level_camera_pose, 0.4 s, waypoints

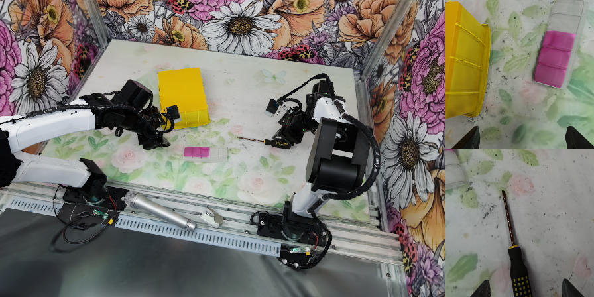R 197 758 582, -49 80 35, 40 -14 90, 61. L -174 747 557, 50 82 29, 25 18 -95, 76. Camera 852, 1 83 56, 100 -2 0
R549690395451580535540486590061 L456687389550582529525518405076

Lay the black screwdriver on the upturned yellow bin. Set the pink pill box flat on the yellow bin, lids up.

R554690393434571524532497595061 L462688387556582508507505400075
